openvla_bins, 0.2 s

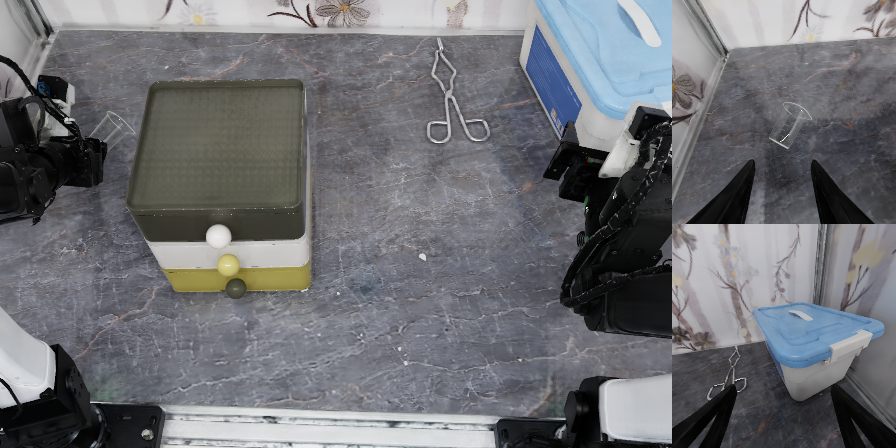R 349 -110 763, 21 -79 57, 97 22 -6, 95. L -387 -116 905, 3 -36 93, 100 9 0, 58. Camera 773, -1 -52 -85

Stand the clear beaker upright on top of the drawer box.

128 128 128 128 128 128 255 128 122 129 103 126 141 221
